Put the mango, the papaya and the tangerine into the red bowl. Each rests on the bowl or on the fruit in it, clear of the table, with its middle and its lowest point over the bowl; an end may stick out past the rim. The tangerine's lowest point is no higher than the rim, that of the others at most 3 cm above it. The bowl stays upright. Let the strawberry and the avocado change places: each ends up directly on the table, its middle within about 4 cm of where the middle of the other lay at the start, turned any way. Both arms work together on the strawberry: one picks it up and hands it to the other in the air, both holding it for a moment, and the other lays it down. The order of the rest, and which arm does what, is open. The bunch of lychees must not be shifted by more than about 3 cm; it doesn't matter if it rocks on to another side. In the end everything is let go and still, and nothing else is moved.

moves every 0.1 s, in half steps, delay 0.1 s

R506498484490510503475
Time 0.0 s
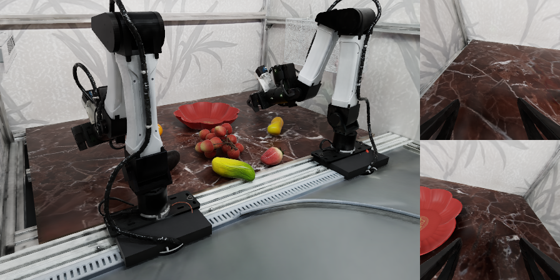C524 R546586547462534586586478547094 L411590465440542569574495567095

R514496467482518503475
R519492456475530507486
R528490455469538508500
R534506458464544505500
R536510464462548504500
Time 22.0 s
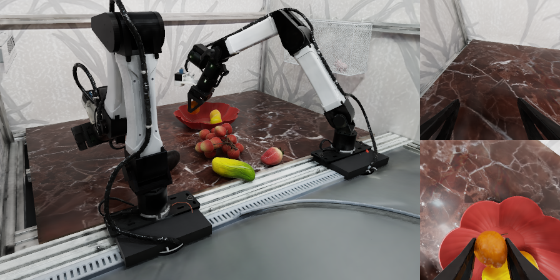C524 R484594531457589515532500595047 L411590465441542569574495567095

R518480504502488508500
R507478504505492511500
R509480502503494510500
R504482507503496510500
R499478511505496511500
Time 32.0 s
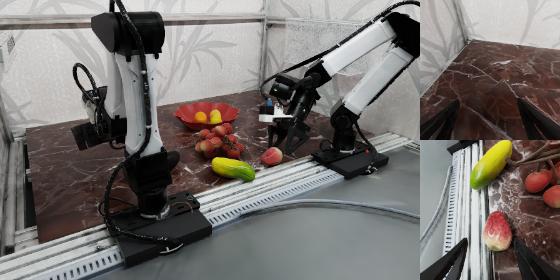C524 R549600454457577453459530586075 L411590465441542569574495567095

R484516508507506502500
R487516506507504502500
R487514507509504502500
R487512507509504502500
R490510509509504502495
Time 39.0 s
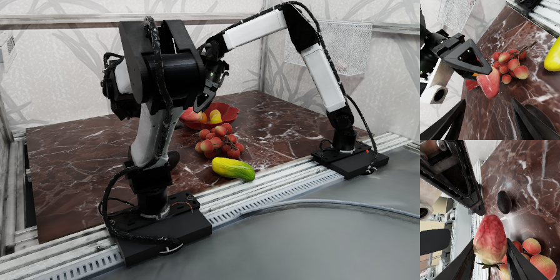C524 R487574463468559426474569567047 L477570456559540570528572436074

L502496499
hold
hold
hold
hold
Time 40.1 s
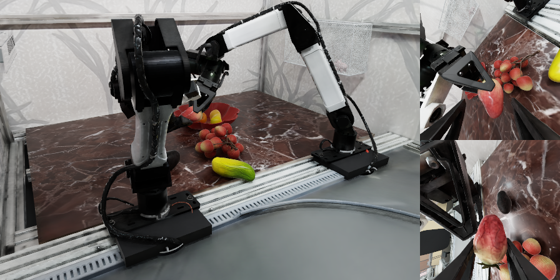C524 R487574463468559426474569567047 L484570459564537567526571435074

L497524528502488506500
L500524525502490506500
L497524521500490506500
L495524520500490506500
L496524518499490504500
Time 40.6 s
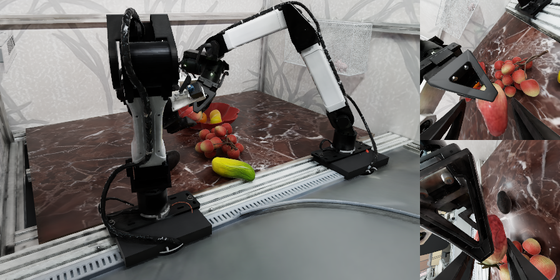C524 R487574463468559426474569567047 L486572463564538567527571435074

L496524516501490504500
L495524514501492504500
L493522512502492506495
L492520510502492506495
L492518508502492506492
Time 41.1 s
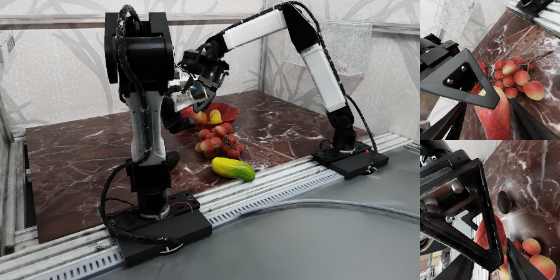C524 R487574463468559426474569567047 L487573465563538568528570435071

L491518506502492506492
L491520504499492504492
L491520504499492504492
L491518504501494504492
L491514504501494504492
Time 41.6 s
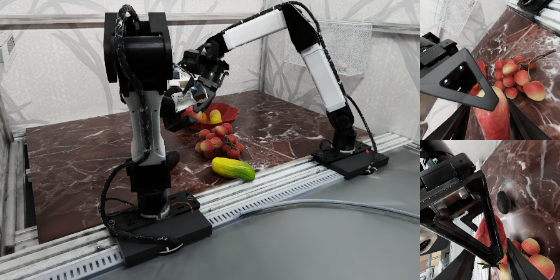C524 R487574463467560427474569568047 L487574465562539568528570435057

L493508504501496504492
L494502502501498504492
L496500501502498501492
L496500501502498501492
L496500501502498501492
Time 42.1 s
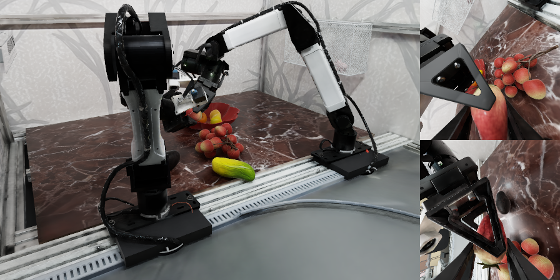C524 R487574463467560427474569568047 L487575466561539569528571435048

L496500501501500502495
L498500501501500502495
L500500500501500502506
R501498498500500500525
R501498498500500500525
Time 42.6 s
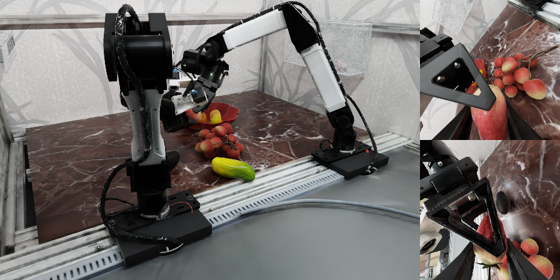C524 R487575463467560427474569568051 L487575466560539570528571436047

R499498498499500502516
L504496499
L504496499
L503496497
L494494491
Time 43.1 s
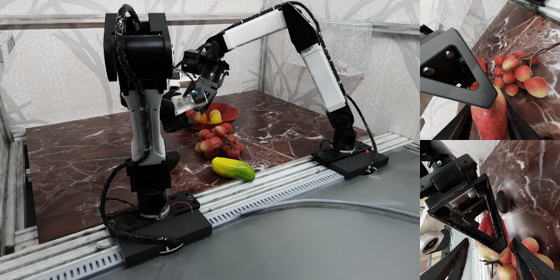C524 R487575463467560427475569568071 L486576466559540570528572436047

L486492487
L476490479
L473492476
R500496500 L470492473499502496500
R500496500 L468490473499502496500
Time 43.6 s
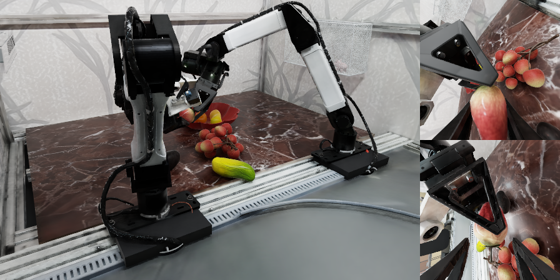C524 R487575463467560427474569568071 L480576463556540572529572437047

R496488507 L464488472499496496500
R493478514 L459488471498492494500
R481472513502498499500 L453488469498486494500
R468470513504498501500 L448490468498482494500
R461488502509496502500 L442492468498478492500
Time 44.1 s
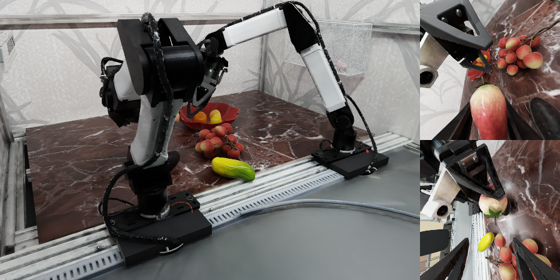C524 R485571464466559427473568568071 L469574460548540578535573441047

R461506492512492499500 L439492466498474492500
R458524482521488501500 L436490469497472490500
R453536471528486505500 L437486471498470492500
R459554463537482509500 L436482478497468490500
R460566465543482513500 L433474482500468492500
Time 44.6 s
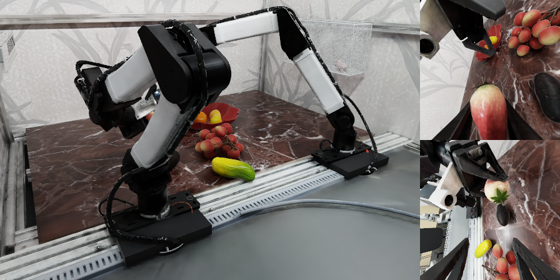C524 R477569460468563429466562571071 L453573454528540587548573451047

R460576473546480519500 L431462491500466492500
R463580479547480523500 L426458495500466492500
R471584485544484519500 L429448504500466492500
R479584489540486516500 L428440511498464492500
R479562499533492514500 L445452512498472492500
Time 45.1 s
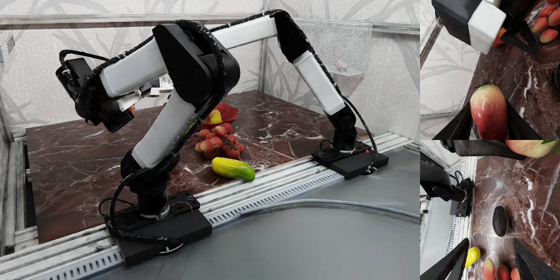C524 R473581451471574439451543576071 L440566453509538592558573464047

R478548504526494514500 L453450519498480494500
R479538508522496513500 L464456520498486494500
R483534505519496509500 L467454523498490494500
R486532502517496508500 L477458521498492494500
R488526503514498507500 L485468514498494494500
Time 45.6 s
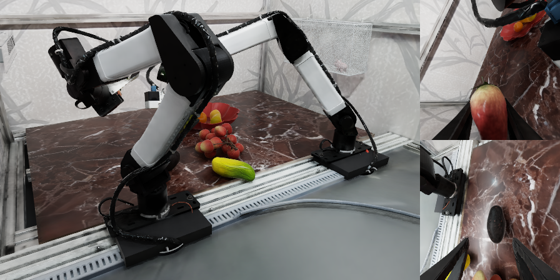C524 R472587449469578445446533578071 L431557456499538592561573470047

R490528503514498505500 L491476513498496494500
R489526505511500503500 L493482512498498492500
R488522503511500503500 L495482514498498492500
R490524503509500504500 L495482514498498492500
R492528500509500502500 L497480511498498494500
